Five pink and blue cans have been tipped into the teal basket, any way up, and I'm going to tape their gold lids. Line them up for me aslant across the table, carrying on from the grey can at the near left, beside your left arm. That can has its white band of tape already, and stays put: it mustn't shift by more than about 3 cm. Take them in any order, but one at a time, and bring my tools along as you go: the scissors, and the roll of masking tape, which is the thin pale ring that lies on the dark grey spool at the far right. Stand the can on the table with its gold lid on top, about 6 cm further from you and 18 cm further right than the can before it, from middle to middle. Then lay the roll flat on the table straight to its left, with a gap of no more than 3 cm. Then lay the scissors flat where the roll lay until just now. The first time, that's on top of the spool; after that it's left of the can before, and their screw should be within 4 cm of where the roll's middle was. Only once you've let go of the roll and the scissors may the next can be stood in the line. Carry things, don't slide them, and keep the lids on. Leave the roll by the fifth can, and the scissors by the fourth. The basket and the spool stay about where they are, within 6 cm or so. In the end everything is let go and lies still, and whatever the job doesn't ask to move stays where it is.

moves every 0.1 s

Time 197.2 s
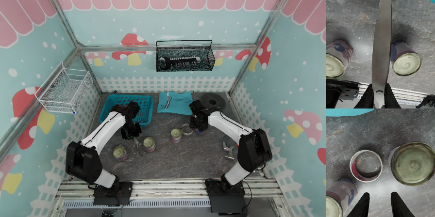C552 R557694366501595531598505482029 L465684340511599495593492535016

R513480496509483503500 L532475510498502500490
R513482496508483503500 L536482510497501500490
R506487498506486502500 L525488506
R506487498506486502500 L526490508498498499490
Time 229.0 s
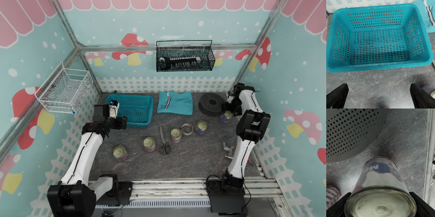C552 R617697391501600505598500482074 L438670363507574566599501488093

R495530494494498501490 L490504495495497499500
R495529493494498501490 L491504496495497499500
R495527493494498502490 L491503497495497499500
R494528492493498502490 L490503497495497499500
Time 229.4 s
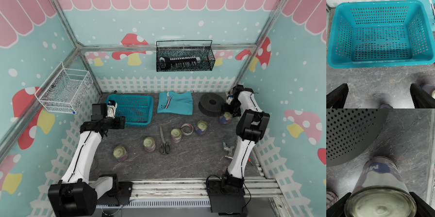C552 R617700391501600506598500482074 L436671362506577564600500491093

R494526492493499502490 L491503497496498500500
R494525491493499502490 L494504497497499500500
R494523490493499502490 L497504498
R494521490493499502490 L498503498
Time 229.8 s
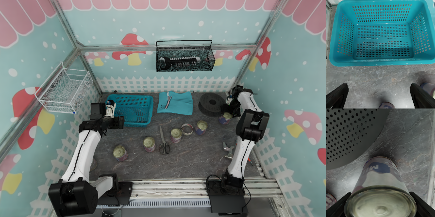C552 R618702392501600506598500482074 L434671362505578563600500492093

R494519490493499502490 L498503499
R493519490493499502490 L498502499
R494517491493499502490 L498502499
R495512493495499501490
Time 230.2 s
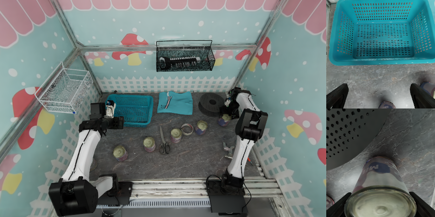C552 R616706390500600502598500483074 L434671362505579562600500492093

R498504496
R499501496
R499501496
R499501496
R499501496
R499501496
R499501497
R499501497
R499501497
R499501497
R499501497
R499500497499500501520
